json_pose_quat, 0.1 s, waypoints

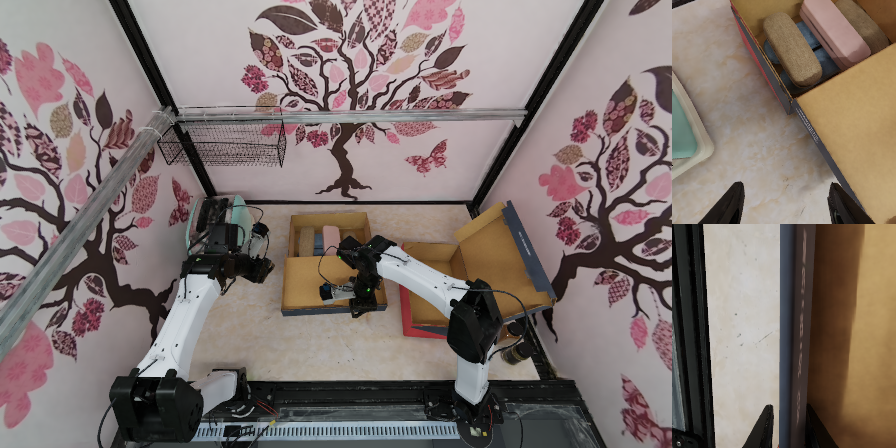R 208 -12 126, -26 19 -95, 96 12 -24, 21. L 310 263 203, 55 -27 -79, -43 -90 1, 54. Camera -102 31 887, 64 2 -77, 4 -100 0
{"right": {"position": [0.208, -0.012, 0.126], "rotation": [0.163, -0.664, -0.729, 0.016], "gripper": 0.021}, "left": {"position": [0.310, 0.263, 0.203], "rotation": [0.075, 0.923, -0.208, 0.315], "gripper": 0.054}}

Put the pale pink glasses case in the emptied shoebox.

{"right": {"position": [0.213, -0.008, 0.144], "rotation": [0.153, -0.665, -0.731, -0.012], "gripper": 0.045}, "left": {"position": [0.310, 0.262, 0.203], "rotation": [0.071, 0.924, -0.206, 0.314], "gripper": 0.055}}
